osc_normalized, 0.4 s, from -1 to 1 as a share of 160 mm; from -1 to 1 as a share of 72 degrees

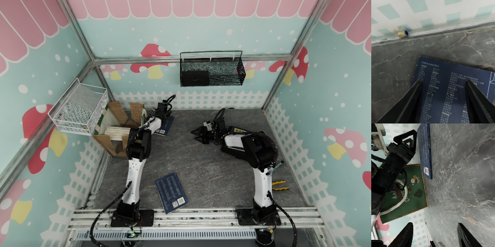R 443 -12 80, 29 87 -40, -15 -38 -91, 55. L 650 206 47, 76 6 -65, -3 -99 -13, 52. Camera -129 47 890, 64 0 -77, -1 -100 0

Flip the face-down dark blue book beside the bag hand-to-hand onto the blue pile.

[0.005, -0.006, -0.003, -0.002, -0.004, -0.006, -0.15, 0.240, 0.015, -0.085, 0.000, -0.005, 0.008, -0.12]
